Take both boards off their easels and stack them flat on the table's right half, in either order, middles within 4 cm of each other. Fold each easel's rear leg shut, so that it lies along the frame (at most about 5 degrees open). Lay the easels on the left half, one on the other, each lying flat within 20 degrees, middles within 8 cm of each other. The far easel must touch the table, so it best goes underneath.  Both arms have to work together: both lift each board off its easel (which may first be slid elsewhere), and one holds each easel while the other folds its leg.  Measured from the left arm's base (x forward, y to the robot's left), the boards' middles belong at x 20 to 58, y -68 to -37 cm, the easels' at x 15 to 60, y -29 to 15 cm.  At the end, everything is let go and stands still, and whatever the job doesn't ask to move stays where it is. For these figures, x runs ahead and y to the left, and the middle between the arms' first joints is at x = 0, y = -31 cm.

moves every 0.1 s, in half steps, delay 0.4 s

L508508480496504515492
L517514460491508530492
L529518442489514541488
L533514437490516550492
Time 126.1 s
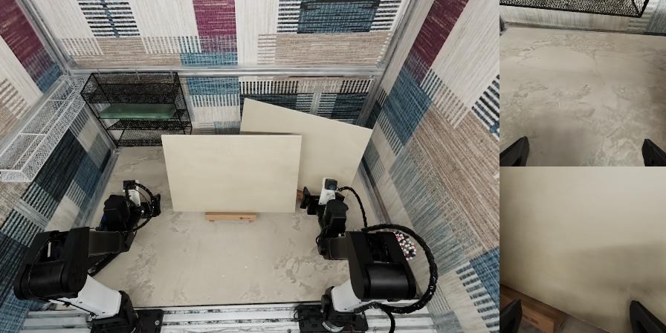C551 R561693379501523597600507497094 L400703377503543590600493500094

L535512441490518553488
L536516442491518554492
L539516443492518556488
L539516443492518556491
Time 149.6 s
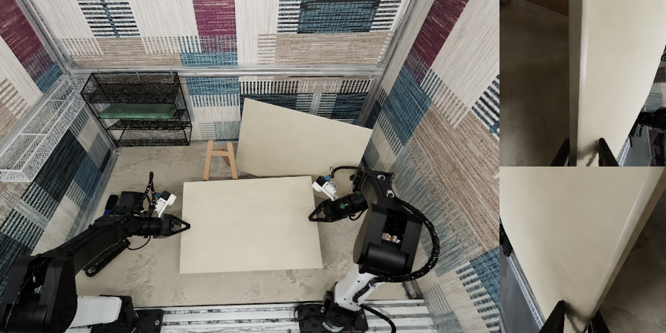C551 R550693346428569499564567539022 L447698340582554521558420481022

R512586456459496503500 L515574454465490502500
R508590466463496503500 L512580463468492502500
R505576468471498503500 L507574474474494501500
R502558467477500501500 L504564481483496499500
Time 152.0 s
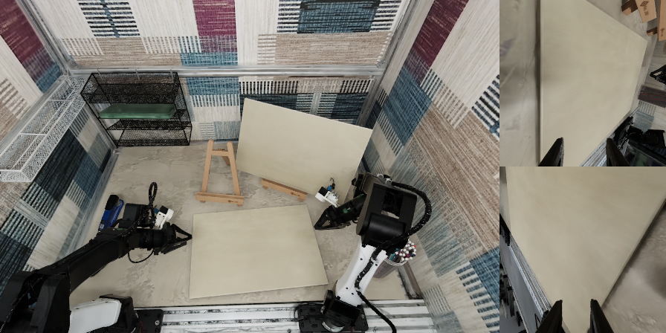C551 R554706348427567485562574527026 L447703336574562526559422518035

R415434513472522523500 L520490559509458496506
R420434517476522521500 L519492557509460496500
R420432520477520523495 L519500557509458496500
R419432523477520523495 L519504557509458496500
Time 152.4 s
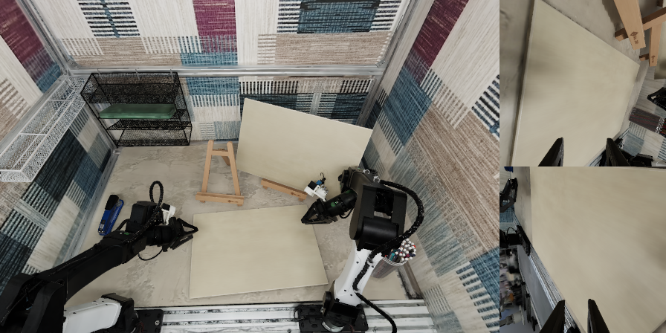C551 R542700350421560486557579520022 L452702342569562538555422529037

R425436521477518523500 L518502553509460496500
R425436524477518523495 L517500554511458495505
R424436527475516524495 L516496557513456494505
R428438526477514523500 L516494557514460493500
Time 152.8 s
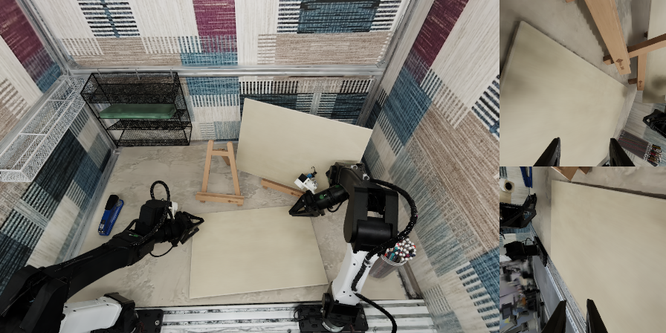C551 R531693356417554489552584517017 L457701348562560551549420536040

R427438527476512526500 L517490558516458492500
R425442528475512527500 L518484563519458492500
R431448527473510525500 L520482559519460492500
R429450531473508525495 L516484559519458492506
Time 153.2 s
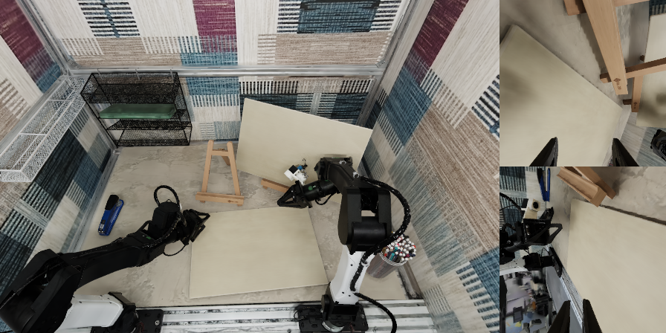C551 R520686362412547491546588514013 L460704353552560561541420544044

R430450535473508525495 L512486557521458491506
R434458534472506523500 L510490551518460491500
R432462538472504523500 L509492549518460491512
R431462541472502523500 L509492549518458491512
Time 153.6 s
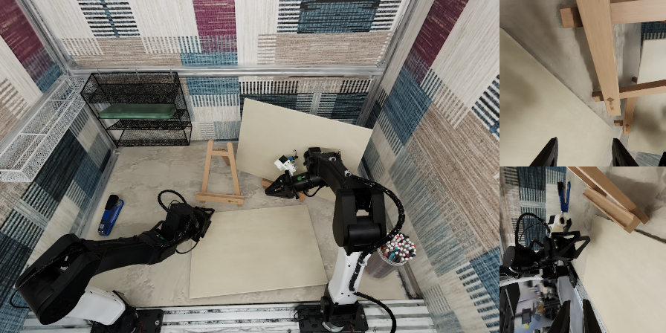C551 R510679368408539493538592512010 L464705359541556571531418547047

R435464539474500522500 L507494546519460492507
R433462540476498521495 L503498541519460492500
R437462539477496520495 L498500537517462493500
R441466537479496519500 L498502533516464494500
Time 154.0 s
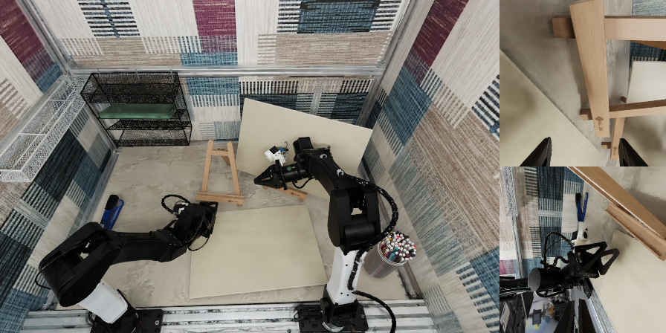C551 R500672375405530494529595510006 L467705365530552580520414547061

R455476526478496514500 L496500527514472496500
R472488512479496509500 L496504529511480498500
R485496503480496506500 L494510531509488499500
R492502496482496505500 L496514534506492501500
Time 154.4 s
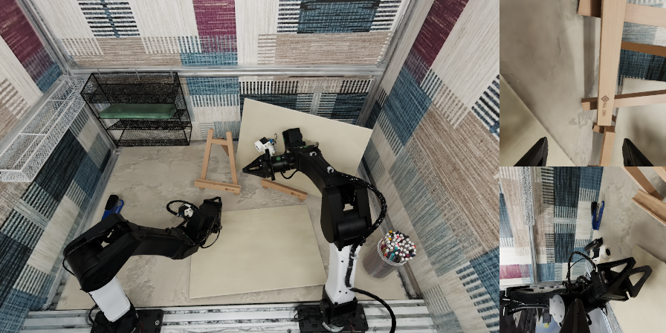C551 R491666382402521493520598508000 L469707370517546587510411545061

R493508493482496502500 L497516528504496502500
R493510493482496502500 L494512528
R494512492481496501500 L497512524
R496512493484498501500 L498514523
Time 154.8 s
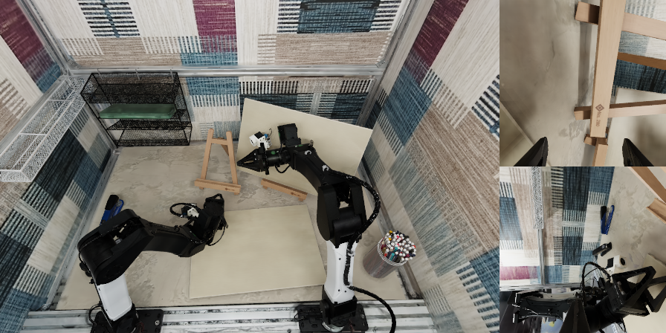C551 R488664384402517492517598507000 L470707374512543589505410543061

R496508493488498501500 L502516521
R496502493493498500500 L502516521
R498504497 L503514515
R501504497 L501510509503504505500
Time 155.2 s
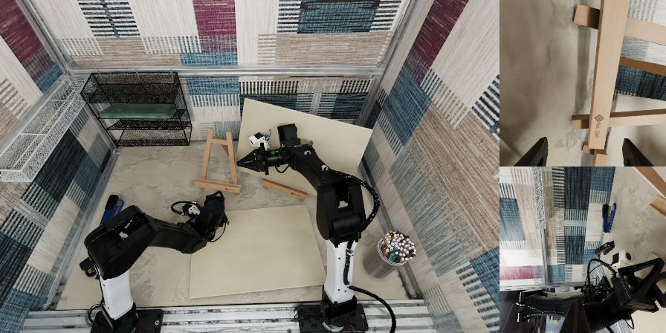C551 R488665384402516491516599502000 L470708377510542590503409542061

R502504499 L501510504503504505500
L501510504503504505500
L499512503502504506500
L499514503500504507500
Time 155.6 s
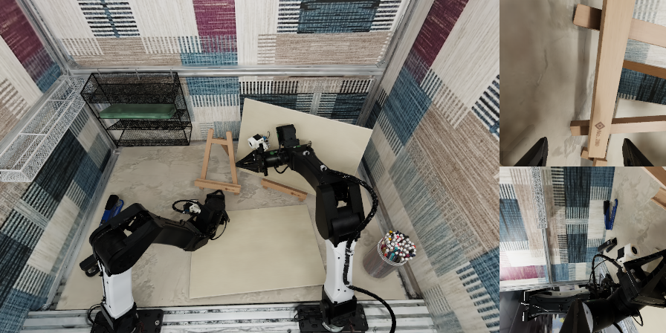C551 R487665384402515489516599499000 L470709379510542590502409542061

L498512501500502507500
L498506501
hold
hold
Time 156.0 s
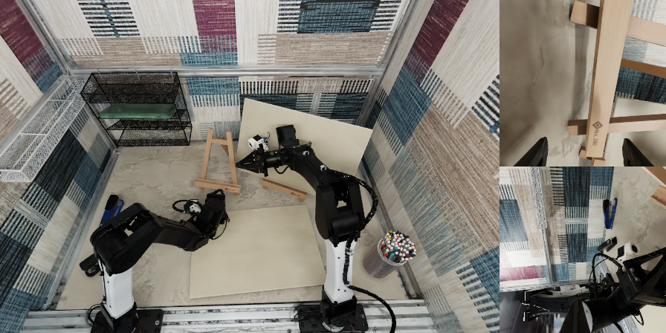C551 R487665383402516489516599499000 L470710380511542590503409541061

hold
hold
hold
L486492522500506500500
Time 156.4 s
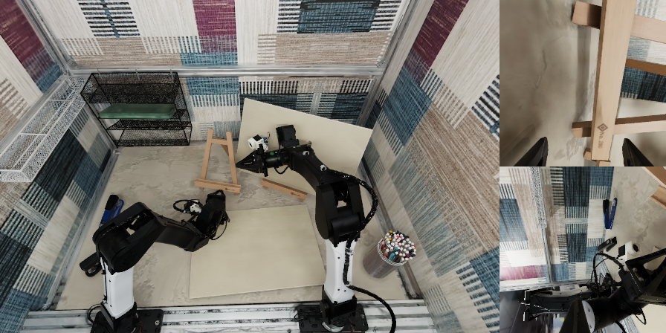C551 R487665383402516489516599499000 L470710380511541590505409541061

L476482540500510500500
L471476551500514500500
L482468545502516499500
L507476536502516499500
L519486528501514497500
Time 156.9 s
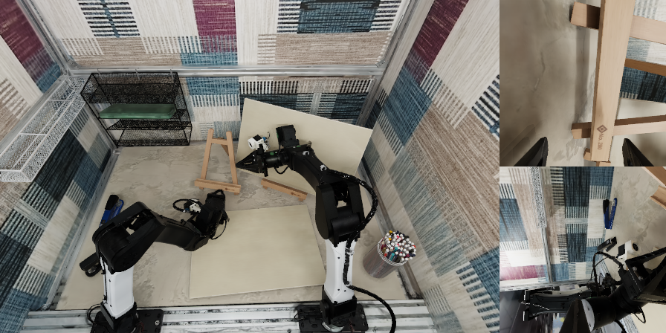C551 R487665383402516489516599499000 L467711382511542590506409542061

L524496522501510497500
L518510517497508499500
L512516514
L508510516
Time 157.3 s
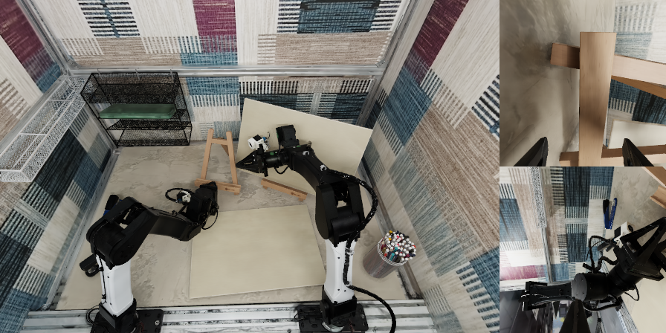C551 R487665383402516489516599499000 L463708390514541590507409540061

L509504518
L509504518
L508504512
L507502507
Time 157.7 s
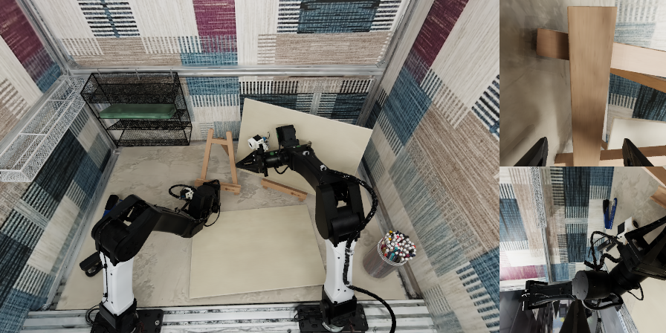C551 R487665383402516489516599499000 L465710392516542589508409541061

L505498504
L507496503
L507496503
L505496504
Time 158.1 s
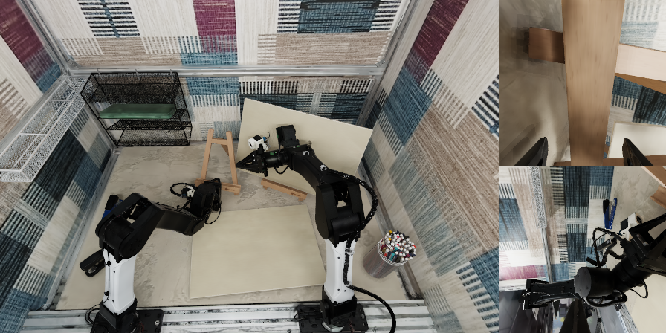C551 R487665383402516489516599499000 L466711394517542589508409541061

L504498502
hold
L501504497
hold
hold
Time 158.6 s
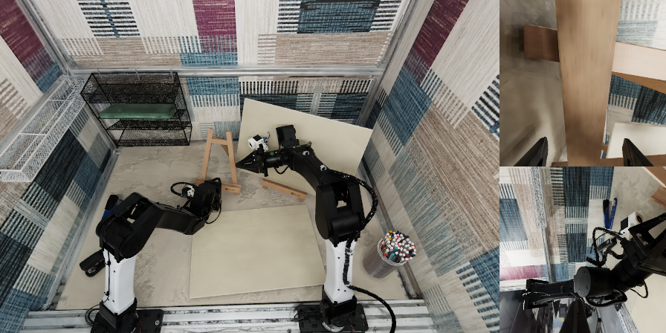C551 R487665383402516489516599499000 L467710395517541589508409541061

hold
hold
hold
L500500500500500500460
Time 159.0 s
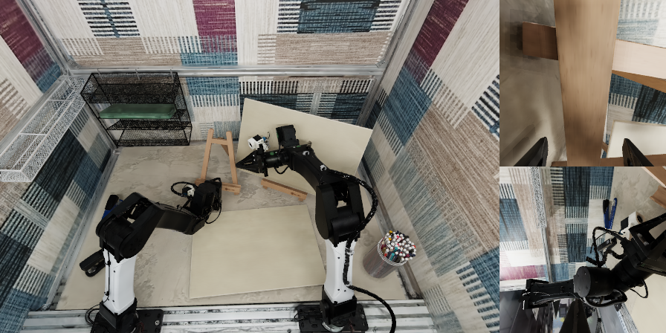C551 R487665383402516489516599499000 L467710394518542589508409541061

L500500500502500499460
L500498500502500499460
L500498500502500499478
L500498500502500499479
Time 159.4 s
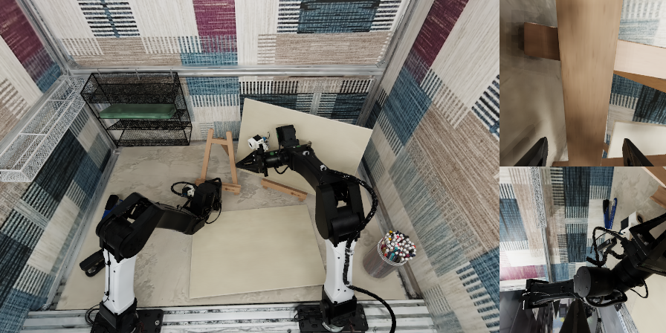C551 R487665383402516489516599499000 L467710394518542589508409541044

L500498500502500499479
L500476500
L500454500504498499490
L494428492504500499490
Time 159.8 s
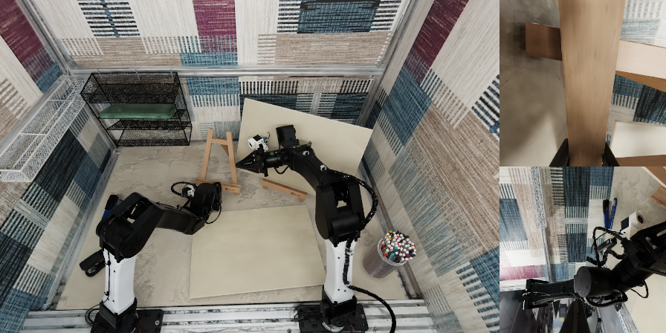C551 R487665383402516489516599499000 L467711394517542589508409542023

L486400483506504498490
L483388482508506497490
L475390466513510494490
L466402453514514493490
L461420442512516492490
L462432436512518492490
L468432435515520490490
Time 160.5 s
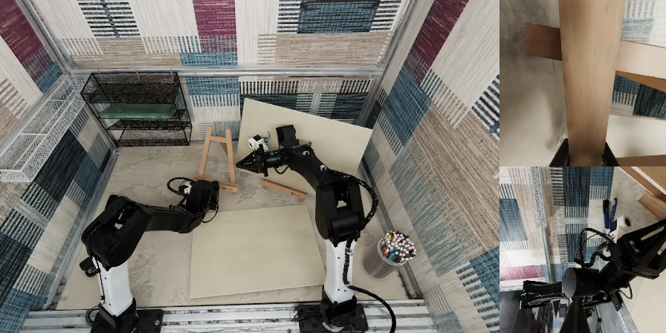C551 R487665383402516489516599499000 L464702391519544588510410543023

L472436432515520490490
L476442432518522491490
L479444430518524491490
L481450428518524491490
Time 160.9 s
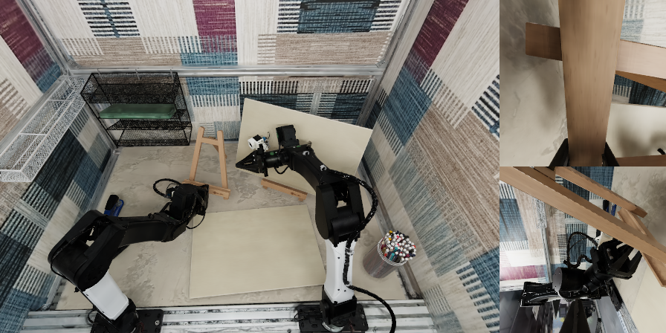C551 R487665383402516489516599499000 L456698379526545585513411544023

L487452427518526491490
L493456425521528491490
L497462423519528492490
R476506497 L506464419519532492490
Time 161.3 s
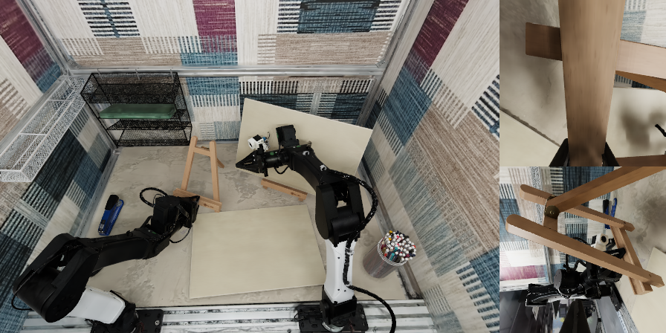C551 R487665383402516489516599499000 L450697366534545582516411542023

R451512492 L515462418519536492490
R436516487 L521462423521538491490
R425522481 L520466451517528493490
R423522482 L515472476514518496490
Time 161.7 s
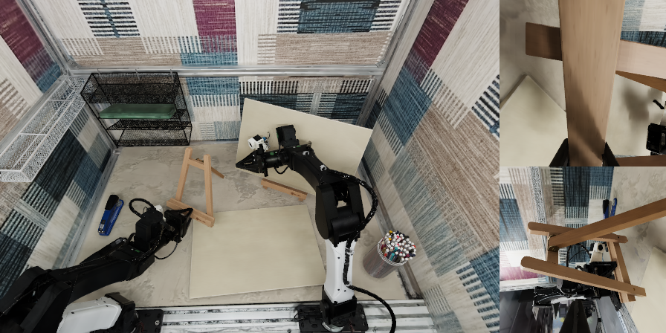C551 R487665384402516489516599499000 L447697353545542579519409538023

R440520490504504502500 L511472495511510495490
R450532483504504502500 L509470499511506495490
R456544477504504502500 L507468503513504494490
R471540481 L507466503513504494490
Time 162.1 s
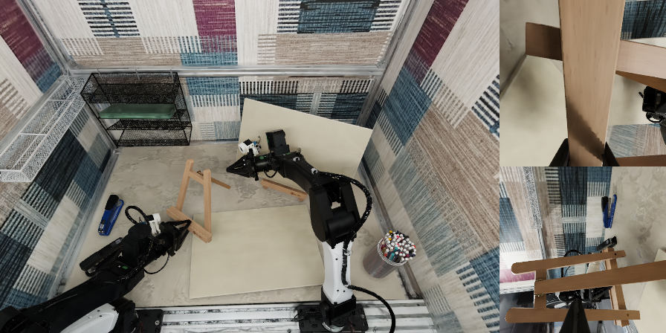C551 R476669380402516487517599498000 L448696344556539573522408532023

R464538471 L505466504513502494490
R458538463507504503500 L505470504513502494490
R465534466 L503476505509500496490
R458528456 L503484505508500497490
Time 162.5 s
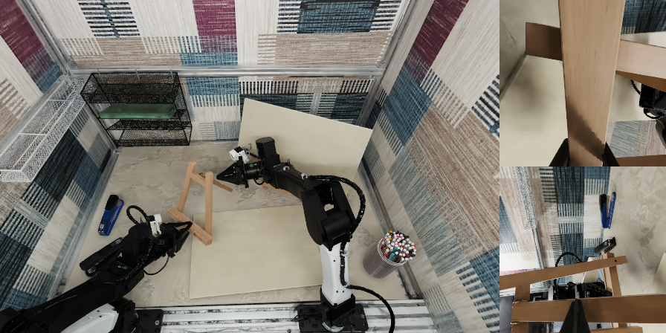C551 R469676376402517488517598497000 L448696343557539572523408532023

R454516453507502503500 L502488503
R466512463507502503500 L502492503
R459504450505502504500
R456494445508502504500
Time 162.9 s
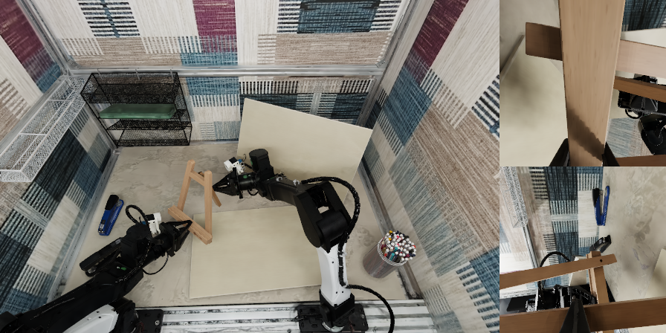C551 R464682370402517488517598497000 L449693343558535573521406528023

R466490456508502504500 L497504499
R460472447508502504500 L497506499
R459456446509502506500 L497506499
R470456455509504506500 L497506499
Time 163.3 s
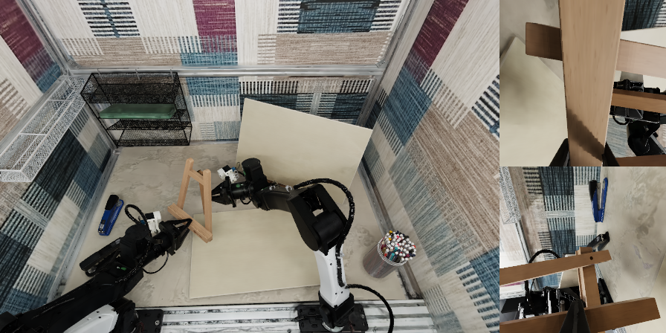C551 R458687363402518488518598496000 L449691344559533574520406526023

R476458463507502507500 L497506499
R483460471507500507500 L499506498
R487462473508498509500 L501506497
R489462473508494509500 L501506497
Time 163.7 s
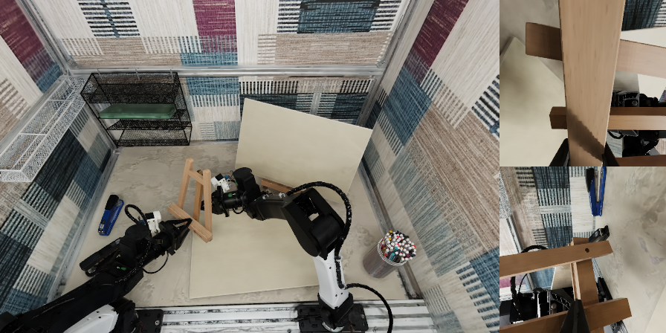C551 R452687355403519489520598496000 L449691344558533574520405526023

R507464481509492511500 L501506497
R518466488509492511500 L501506497
R529468493509492511500 L501506497
R531468496508492509500 L501506497
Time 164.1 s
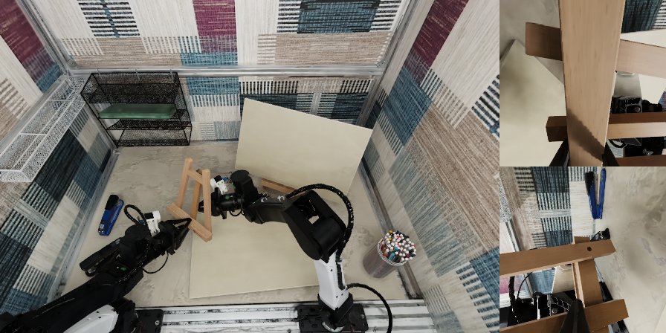C551 R451687355402520493521598495000 L449691344558533575520405526023

R531468499510492508500 L499504498
R527472501510494508500 L500504500
R525476498509494506500
R521482496508494504500
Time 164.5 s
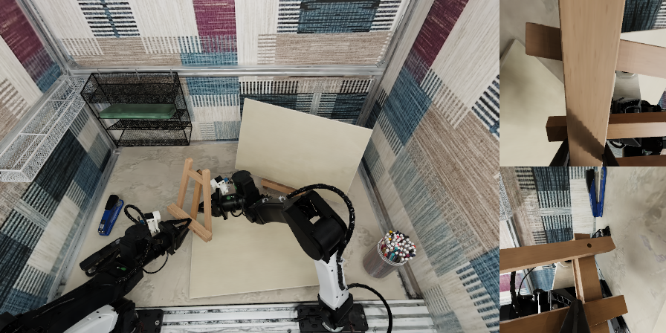C551 R453686355402519491520598495000 L449691344558533575520406526023

R521482496508496504500
R524484496507496503500
R520484494507496503500
R514482493507496503500
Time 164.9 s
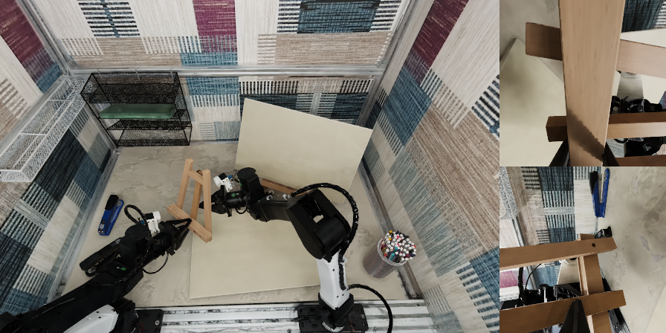C551 R456685357402518490518598497000 L449692344558533574520406526023

R509482489505496504500
R507482488505496504500
R507482488505496504500
R507482488505496504500
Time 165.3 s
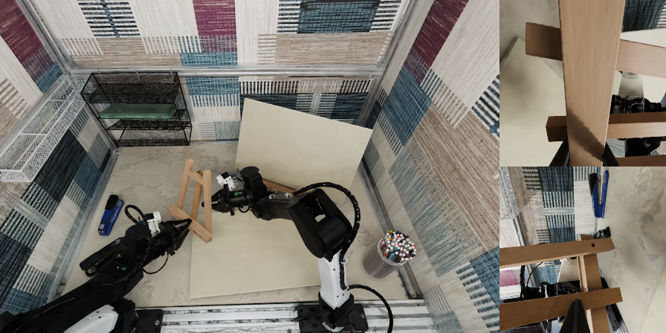C551 R458685358402518490518598497000 L449692344558534574521406527023

R506482491505498504500
R504486495
R502494499
hold
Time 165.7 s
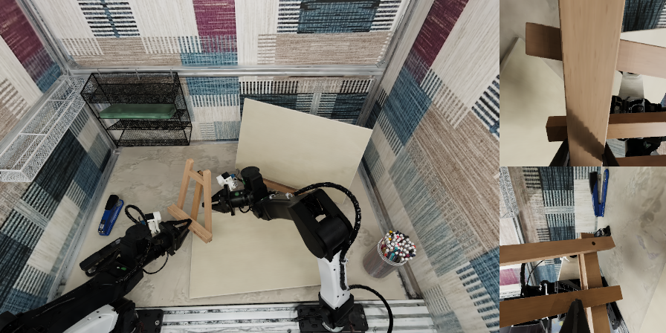C551 R459685357402517489518598497000 L449692344558534574521406527023

hold
hold
R517506515498516497507 L486508512486494504490
R536512529494532494507 L471518524473486511490
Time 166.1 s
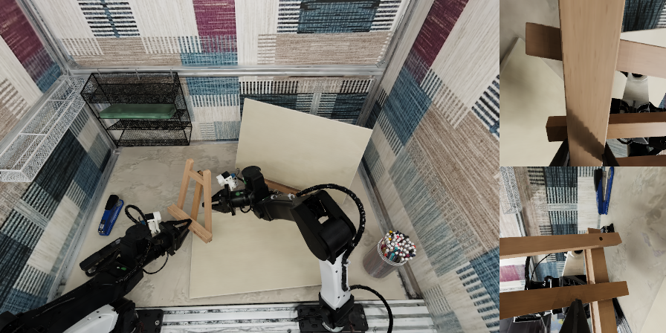C551 R459683356402516489516599499000 L449692344558534574521406527023

R552516538492546491509 L456520534463480513490
R558510548490554492506 L445522537458476516490
R558506550491558494507 L437526532453474517490
R559510549491560494505 L433532526449474517490
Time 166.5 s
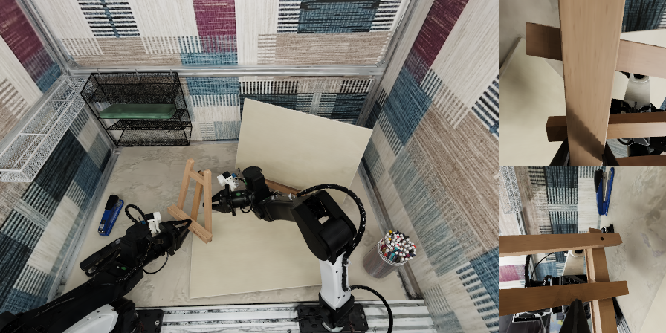C551 R462684356402517492517598498003 L448693345556538573522408532023

R564512549491562494507 L427534520447474518490
R565514548489562495505 L423532515447474518490
R570514547491562497507 L423530511448474520490
R573516548491564497505 L422528506447474521490
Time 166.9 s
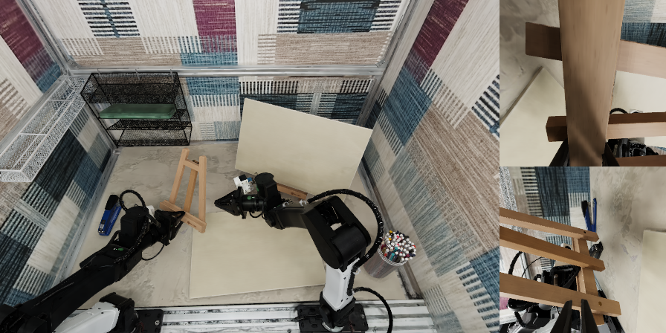C551 R472687360404522516520597489012 L439693353544555571522417551023

R576518545491564497507 L422528502446474519490
R578518544491564497505 L420528498446474519490
R581516542492564498507 L420532491443474519490
R584518540492566498505 L423534486443474519490
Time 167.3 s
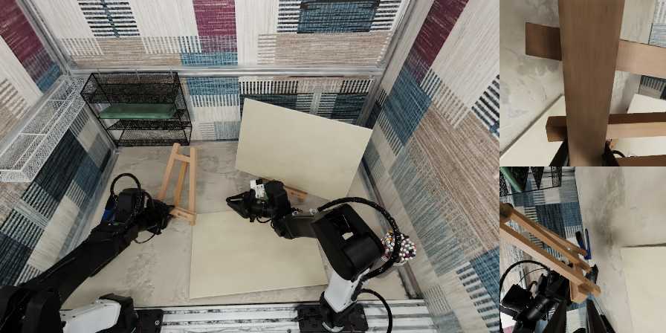C551 R482690364412527539520596479021 L429695359531573561520432571023

R586520539492566498507 L430536477440476518490
R588522538492566498500 L432538471440476518490
R588522538493566500507 L438542465437474518490
R591522535493566500505 L442546457437474518490
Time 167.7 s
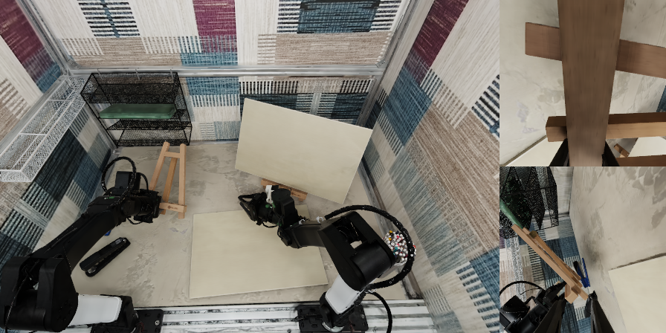C551 R493693367427532560516594470029 L418696364518586547514451586023

R591522535494566499507 L453566452442476514490
R592522533494566499500 L463584448448478513490
R570514525497552499500 L474570447459482511490
R573518526497552499500 L481554453469486508490
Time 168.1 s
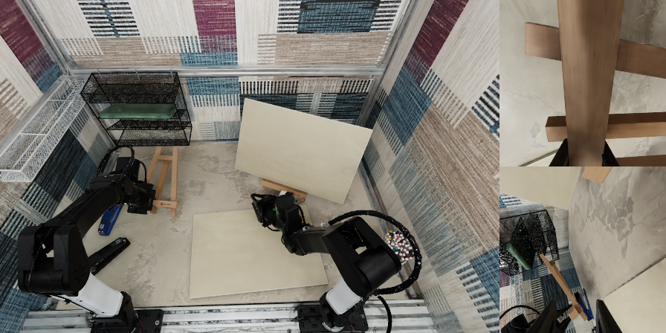C551 R504698371447536577509592463038 L410700367508596528508472596023

R577522525494556499500 L485540460480490506490
R585530530493562497518 L486534461483492507490
R590538531491566497518 L487538458483492507490
R591544535491566497513 L487532458480492506490
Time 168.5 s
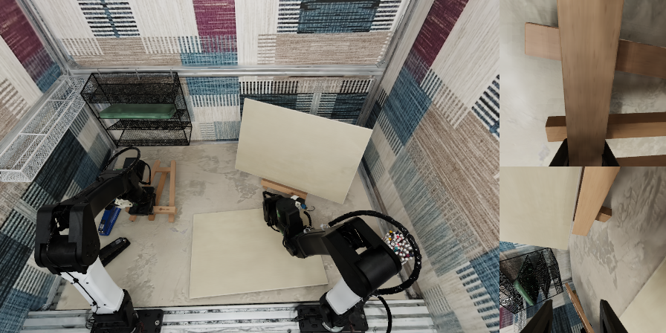C551 R513699374467537587501592461042 L407710366504599513503487599023

R589538539492568496505 L487526458482492505490
R570542554495552496500 L488522460482492505490
R551548565495534496500 L488520460482492505490
R534546559495522496500 L488520457480492506490
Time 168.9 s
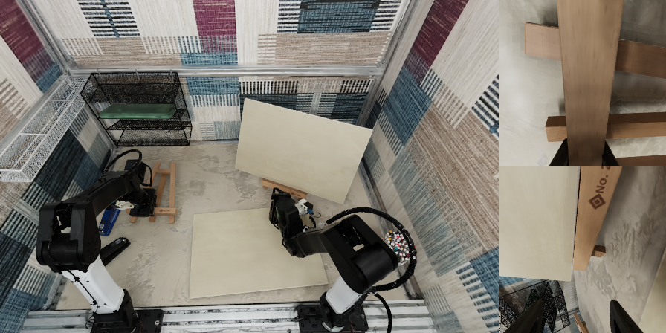C551 R524702378490539591491591460061 L406712366503599514503486599023

R520528537499514498500 L488520457480492506527
R506510520500508500500 L489518459482494505527
R504504509500506500500 L491514465483496504523
R503508508499506498500 L495514467485496503500
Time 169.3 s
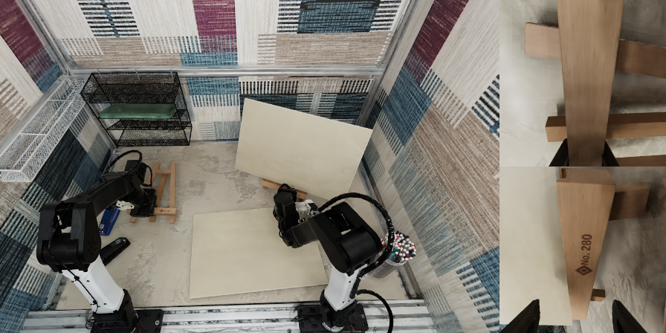C551 R533709387508542590485590460064 L406713366503599514503486599023

R504510507499506498500 L499510477488498501500
R504508507499506498500 L502508484493500500500
R503510505499506498500 L502484489
R504508502 L502468489
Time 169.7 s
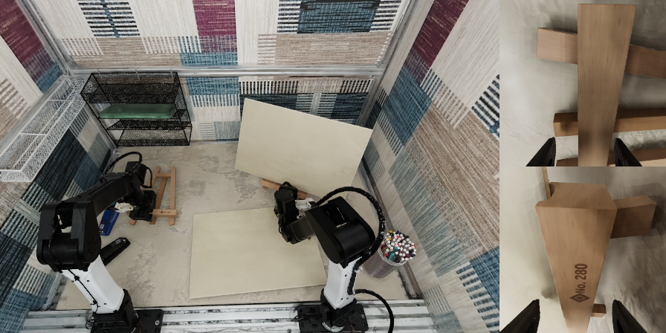C551 R533709389509541591485591460064 L405714363500600510500490600048

R504508499 L502454492
R504504499 L501454502
L501450509507500500507
L501448509509500499507
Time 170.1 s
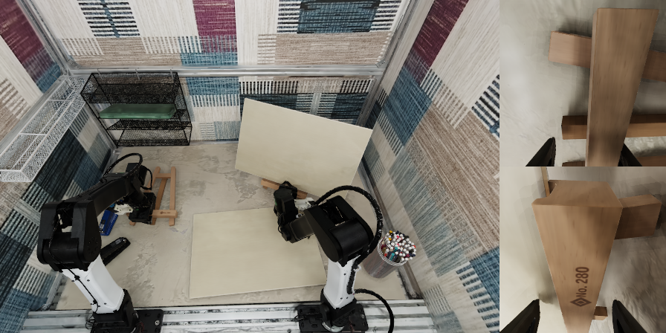C551 R533710390510541591484591461064 L405714361500600506500494600048

L502446513512500499500
L501442516513502501500
L499444517513502501500
L499446517512502499500
